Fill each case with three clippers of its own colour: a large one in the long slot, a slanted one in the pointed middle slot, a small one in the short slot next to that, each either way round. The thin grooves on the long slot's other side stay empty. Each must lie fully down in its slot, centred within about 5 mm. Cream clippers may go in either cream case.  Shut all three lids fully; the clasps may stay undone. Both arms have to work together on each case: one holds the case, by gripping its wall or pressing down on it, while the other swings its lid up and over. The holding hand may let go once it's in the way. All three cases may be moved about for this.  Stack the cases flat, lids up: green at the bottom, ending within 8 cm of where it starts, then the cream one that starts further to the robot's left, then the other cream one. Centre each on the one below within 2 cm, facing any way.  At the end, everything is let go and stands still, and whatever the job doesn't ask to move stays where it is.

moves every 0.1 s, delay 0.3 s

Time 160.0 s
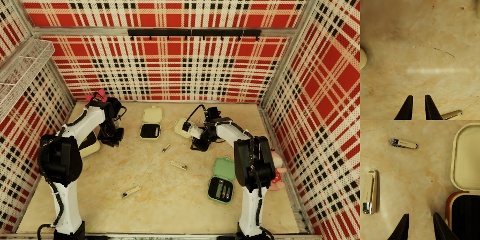C550 R522714383452587515540507591032 L431704380501600499600499495015

R482504475504504499500
R494503492504505500500
R501500501504506500500
R502495505505504500500
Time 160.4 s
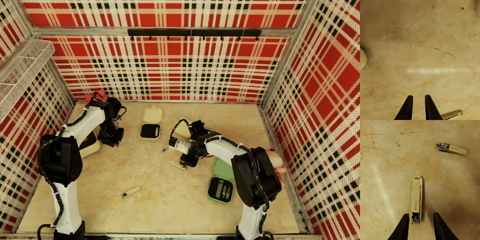C550 R509716365455588512537506593032 L431704380501600499600499495015

R502494504504503500500
R503494502503502500500
R504494500503502500500
R503494500503502500500
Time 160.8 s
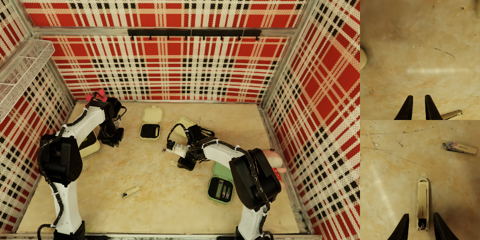C550 R507718364455588514540505592032 L431704380501600499600499495015

R503494500503502500500
R503494500
R501495501
R501497501
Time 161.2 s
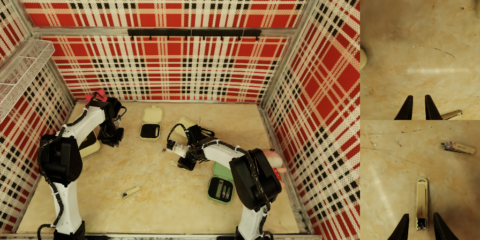C550 R508718364456588515541504591032 L431704380501600499600499495015

hold
hold
hold
hold
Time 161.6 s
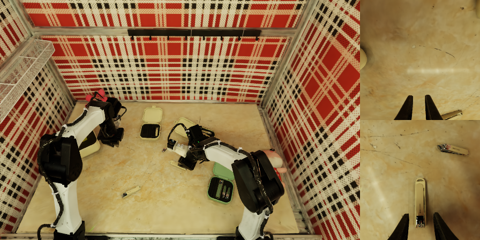C550 R508716365456588518542502591032 L431704380501600499600499495015

hold
R499502499
R498504499
R498510500
R498514501
R498517501
R498520500
R498521500
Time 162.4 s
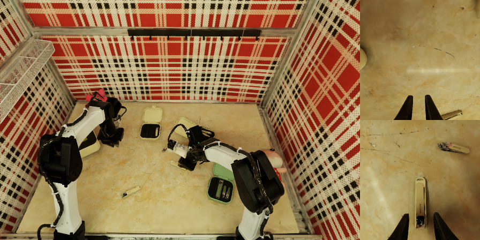C550 R508717365456588519542502591032 L431704380501600499600499495015

R498521500
R498517500
R498514499
R498513498
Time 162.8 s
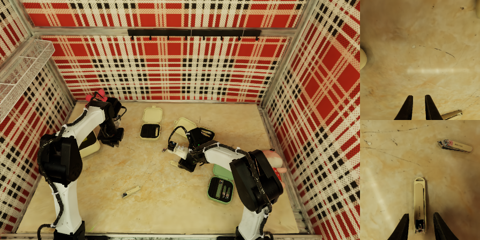C550 R508720365455587520542501591032 L431704380501600499600499495015

R499512498497500499500
R499512498497500499500
R499512497497500499500
R499511498497500499500
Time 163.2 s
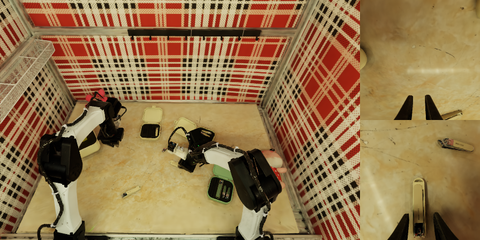C550 R508721365455587520542501591032 L431704380501600499600499495015

R499509498
R499505498
hold
hold
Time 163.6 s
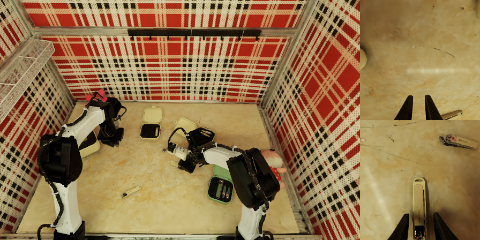C550 R508723365456588519543502590032 L431704380501600499600499495015

hold
hold
R500499500500500500468
R500499500500500500468
R500499500500500500484
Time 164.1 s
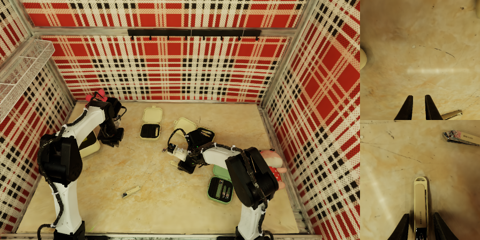C550 R508724365456588518543503590032 L431704380501600499600499495015

R500499500500500500484
R500499500500500500484
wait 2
R500498500
R500497501
R500481501
R501465502
R511458516
R521455531
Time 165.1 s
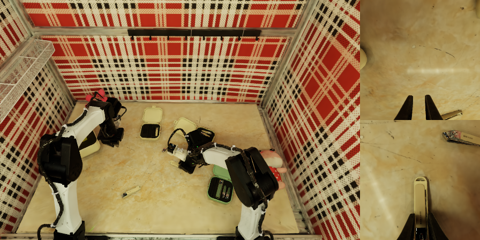C550 R508724364456588518543503590017 L431704380501600499600499495015

R536468545502501500490
R547484551
R548500550497498497490
R547508547495496497490
